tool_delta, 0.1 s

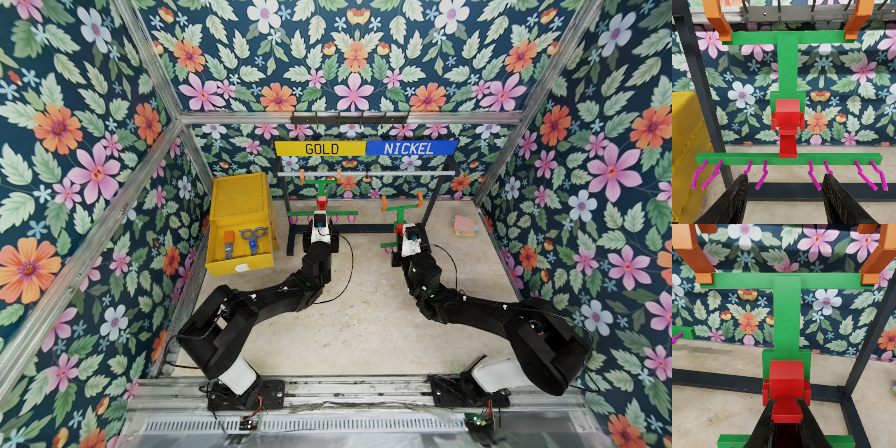R 208 679 508, -7 9 99, 99 -8 8, 16. L -42 640 529, -2 1 100, 100 2 2, 50. Camera 886, 0 77 63, 100 0 0

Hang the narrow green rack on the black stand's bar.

R567512505494527508485 L500500500500500500501
